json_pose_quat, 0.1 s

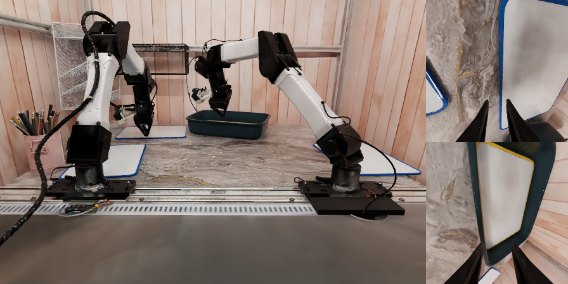R 478 -31 121, 53 -19 -82, 78 -26 57, 48. L 467 284 35, 27 2 -96, 96 7 27, 31. Camera -591 5 314, 96 1 -29, 1 -100 0
{"right": {"position": [0.478, -0.031, 0.121], "rotation": [0.245, 0.776, 0.557, 0.168], "gripper": 0.048}, "left": {"position": [0.467, 0.284, 0.035], "rotation": [0.092, 0.676, 0.724, 0.102], "gripper": 0.031}}

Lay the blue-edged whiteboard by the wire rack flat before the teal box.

{"left": {"position": [0.473, 0.284, 0.019], "rotation": [0.095, 0.676, 0.723, 0.101], "gripper": 0.030}}
